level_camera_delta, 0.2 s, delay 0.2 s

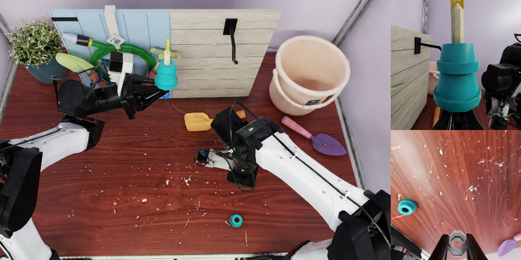R 168 752 244, 15 99 4, 27 -8 96, 21. L -44 575 390, 97 -17 15, 12 -18 -98, 11. Camera 861, 5 90 44, 100 -5 0

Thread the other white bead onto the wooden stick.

R441369522523523544479 L500500500500500500489
